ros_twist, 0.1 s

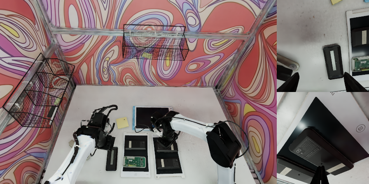R 254 -85 43, -11 -10 -99, 68 -73 0, 2. L 240 261 117, 24 -4 -97, -18 -98 0, 75. Camera -87 114 894, 66 -4 -75, -3 -100 3

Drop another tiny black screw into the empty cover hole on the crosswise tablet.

right_twist: {linear: {x: -0.003, y: 0.000, z: -0.007}, angular: {x: 0.00, y: 0.00, z: 0.00}}
right_gripper: {position: 0.000}
left_twist: {linear: {x: 0.000, y: 0.000, z: 0.000}, angular: {x: 0.00, y: 0.00, z: 0.00}}
left_gripper: {position: 0.075}
